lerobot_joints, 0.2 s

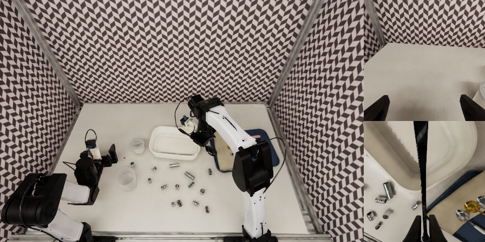R joints 25 117 110 -79 -1 -25, 370 -135 139, 5 3 -100, 76 -65 2, 9. L joints -1 91 13 66 -5 -3, 372 310 104, 98 7 -21, 7 -100 3, 90. Camera -111 -60 877, 64 1 -77, 0 -100 -1
{"right_j1.pos": 24.6, "right_j2.pos": 116.7, "right_j3.pos": 109.6, "right_j4.pos": -78.9, "right_j5.pos": -0.6, "right_j6.pos": -24.6, "right_grip.pos": 10, "left_j1.pos": -1.1, "left_j2.pos": 90.8, "left_j3.pos": 13.3, "left_j4.pos": 66.3, "left_j5.pos": -4.9, "left_j6.pos": -2.5, "left_grip.pos": 100}

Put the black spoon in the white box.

{"right_j1.pos": 30.3, "right_j2.pos": 137.2, "right_j3.pos": 139.6, "right_j4.pos": -89.6, "right_j5.pos": 0.3, "right_j6.pos": -28.7, "right_grip.pos": 0, "left_j1.pos": -1.1, "left_j2.pos": 90.8, "left_j3.pos": 13.3, "left_j4.pos": 66.3, "left_j5.pos": -4.9, "left_j6.pos": -2.5, "left_grip.pos": 100}
